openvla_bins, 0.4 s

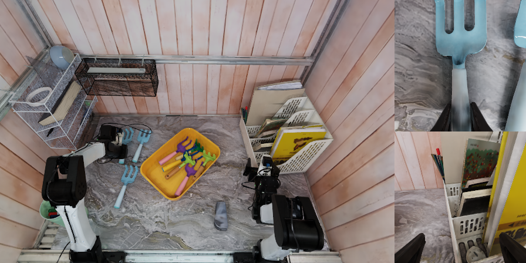R 277 133 912, 15 -68 71, 99 11 -10, 89. L -382 111 1061, 2 20 98, 100 -1 -2, 21. Camera 933, 0 -61 -79

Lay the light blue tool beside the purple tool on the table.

128 128 128 128 128 128 255 128 128 128 128 128 128 50
